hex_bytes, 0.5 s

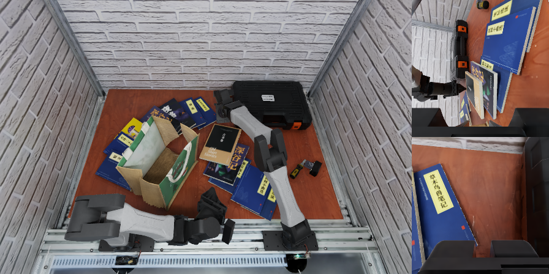R 93 911 676, -7 79 60, 99 0 11, 0. L 31 820 273, 54 37 76, -6 91 -40, 31. Camera 928, 1 84 54, 100 -1 0

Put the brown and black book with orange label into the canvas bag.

6767546E18178027E3FFF800800800800800800950
